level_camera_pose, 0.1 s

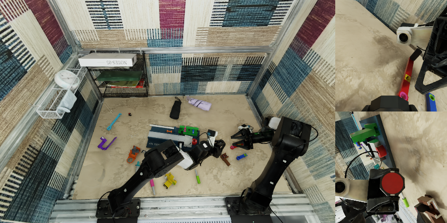R 366 779 420, -92 38 5, 34 87 -36, 54. L 297 807 417, 83 19 52, 54 -49 -69, 36. Camera 863, -1 78 63, 100 1 0
R591695355408538505534587464054 L574702354583519552554451431036

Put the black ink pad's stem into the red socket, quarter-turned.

R591695355408538505534587464055 L575700355584516552553451431030
